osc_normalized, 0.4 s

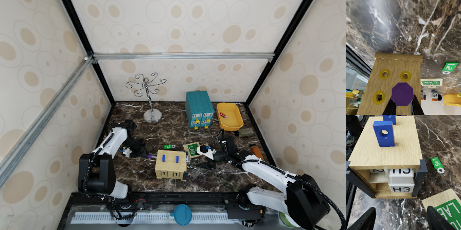R 184 -72 125, 6 85 -52, 100 -9 -3, 66. L 209 214 120, -12 -51 -85, 99 -8 -10, 17. Camera -137 68 883, 65 0 -76, 0 -100 1

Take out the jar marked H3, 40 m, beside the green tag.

[-0.003, 0.003, -0.004, 0.000, 0.000, 0.000, -0.41, 0.000, 0.000, 0.000, 0.000, 0.000, 0.000, 1.00]
